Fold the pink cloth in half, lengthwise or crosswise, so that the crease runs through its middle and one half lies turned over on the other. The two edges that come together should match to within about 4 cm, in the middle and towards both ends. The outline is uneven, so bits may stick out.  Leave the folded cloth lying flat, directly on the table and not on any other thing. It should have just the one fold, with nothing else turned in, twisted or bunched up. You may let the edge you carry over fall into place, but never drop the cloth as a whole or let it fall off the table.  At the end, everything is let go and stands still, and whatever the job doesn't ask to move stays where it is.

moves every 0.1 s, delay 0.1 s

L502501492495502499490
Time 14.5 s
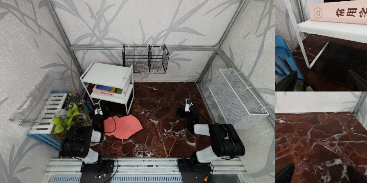C550 R595706382507544589600500492091 L429696374474520595597504525091

L504503484491503497490
L506504474486505495481
L507511468482506494486
L507526462475507493478
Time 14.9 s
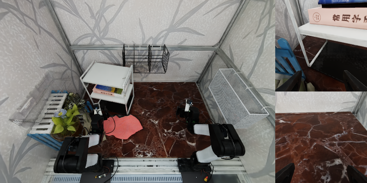C550 R595706382507544589600500492091 L430691369479524595598503521068

L508538457469508492485
L510543455467509492477
L511540456468509491484
L509529468476507493492
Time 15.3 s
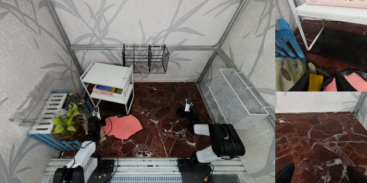C550 R595706382507544589600500492091 L432699357488548587599501513038

L509523472480506494500
L508518475483506495500
L506512478486505496500
L504505484490504497500
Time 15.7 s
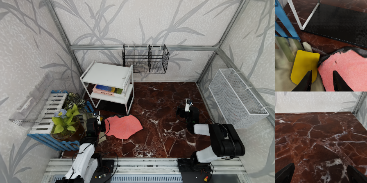C550 R595706382507544589600500492091 L434707349496564576600496509038

L504503488493504498500
L503501490495504498500
L502499492496503499500
L502497494497503499500
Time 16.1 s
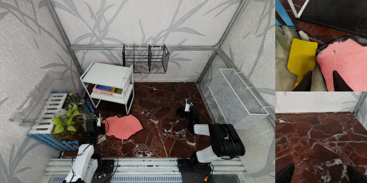C550 R595706382507544589600500492091 L435710344500571571600494506038

L502497495497503499500
L502496495498503499500
L501494497
L501493499
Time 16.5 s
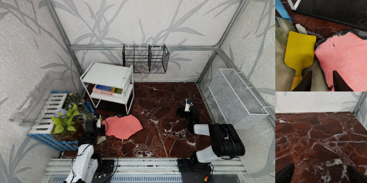C550 R595706382507544589600500492091 L436711342502574567600493505038

L500492502
L499492503
L499491503
L499491503
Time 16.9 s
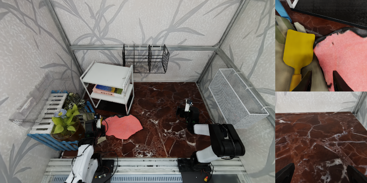C550 R595706382507544589600500492091 L437711342503575567600493504038

L499492503
L499494503
L499497501
hold
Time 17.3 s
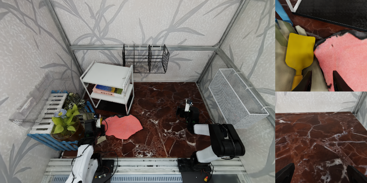C550 R595706382507544589600500492091 L436709342503573568600493503038

hold
hold
hold
L502507505
L504514509
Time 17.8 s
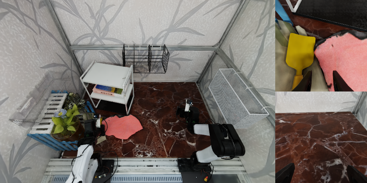C550 R595706382507544589600500492091 L436709342503573568600493503038

L505515510
L504520507
L501519503
L499515502501497500500
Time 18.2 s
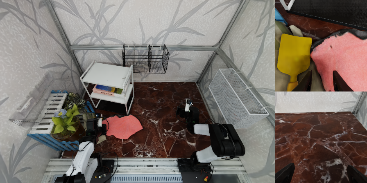C550 R595706382507544589600500492091 L438714345505574567600493501038

L499514502501497500500
L500513501
L500515499
L500515498
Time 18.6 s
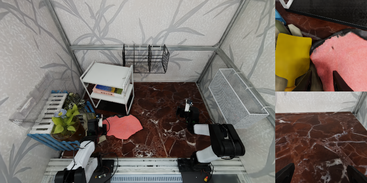C550 R595706382507544589600500492091 L438716346504574568600493502038

L500515497
L500512497500498500462
L500510497500498500462
L499509496499498500485
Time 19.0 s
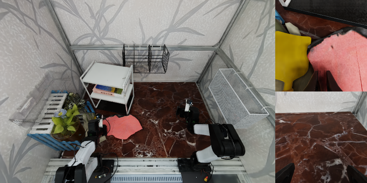C550 R595706382507544589600500492091 L438717347504573569600493502009

L499510495498498500493
L499510495498498500493
L500510495498498500493
L499509495
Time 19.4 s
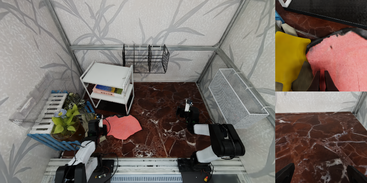C550 R595706382507544589600500492091 L438718347504572569600493502009

L499507495
L499506495
L499506495
L500506495
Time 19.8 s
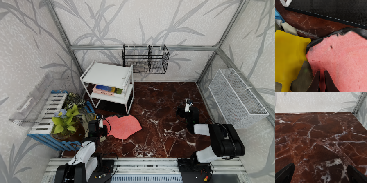C550 R595706382507544589600500492091 L438718347503572569600492503009

L500505495
L500505495
L500505495
L500505495
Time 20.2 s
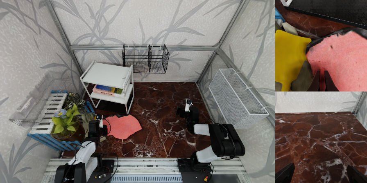C550 R595706382507544589600500492091 L437719347503572569600493504009

L500505495
L500505495
L500504496
L500504496
L500504496
L501503497
L501503497
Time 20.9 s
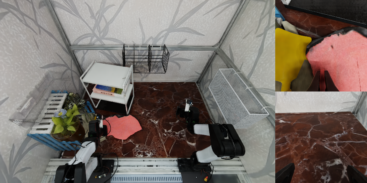C550 R595706382507544589600500492091 L437719346502573569600493504009

L501502498
L500502499
hold
hold
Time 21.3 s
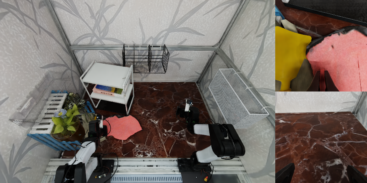C550 R595706382507544589600500492091 L437719346503573568600493504009

hold
hold
hold
hold
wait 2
